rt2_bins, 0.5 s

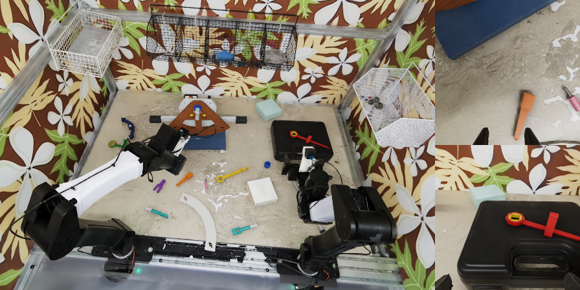R 354 -288 100, 98 6 -20, 6 -100 2, 95. L 282 160 123, 48 -18 -86, -43 -90 -5, 33. Camera -158 2 876, 57 2 -82, 8 -100 3

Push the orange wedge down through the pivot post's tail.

0 128 128 128 128 128 128 0 108 136 99 129 134 101 180
